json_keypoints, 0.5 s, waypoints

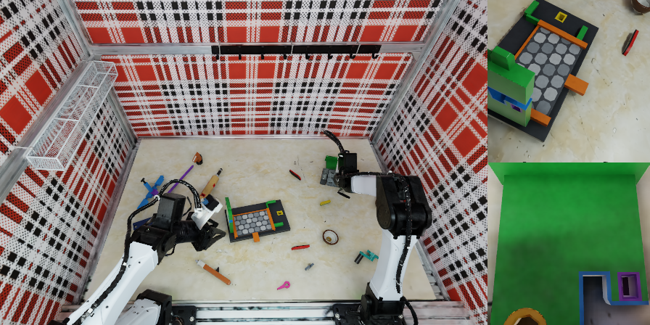R 505 -332 14, 62 -14 -77, -22 -98 0, 89. L 217 140 155, 33 -72 -62, -79 -56 23, 39. Camera -121 64 886, 64 -1 -77, -1 -100 0
{"right": {"points": [429.7, -315.1, 106.6, 516.6, -279.0, 14.3, 492.5, -385.4, 14.5]}, "left": {"points": [177.2, 226.0, 228.7, 193.2, 123.5, 161.6, 239.9, 156.6, 147.9]}}

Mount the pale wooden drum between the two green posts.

{"right": {"points": [430.6, -315.2, 107.4, 511.1, -302.0, 14.2, 497.5, -362.0, 14.3]}, "left": {"points": [178.1, 226.7, 228.1, 193.6, 123.7, 161.6, 240.5, 156.9, 147.4]}}
